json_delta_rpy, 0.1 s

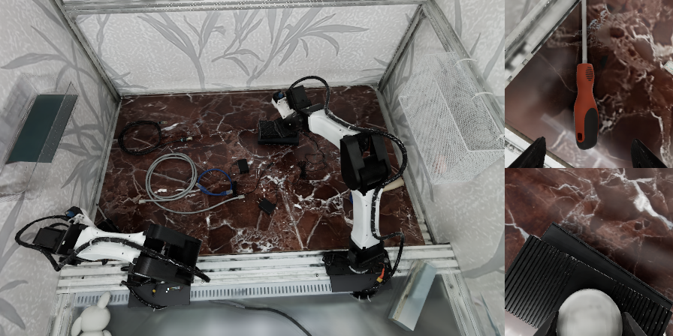R 494 -112 72, 48 26 -84, 48 -88 0, 46. L 102 460 85, 43 17 -89, 61 -78 15, 64. Camera -144 20 939, 47 -1 -88, -4 -100 -1

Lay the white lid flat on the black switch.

{"right": {"position": {"x": 0.1, "y": -0.3, "z": -2.0}, "rotation": {"roll": 0.0, "pitch": -0.3, "yaw": 0.3}, "grip": 0.44}, "left": {"grip": 0.68}}
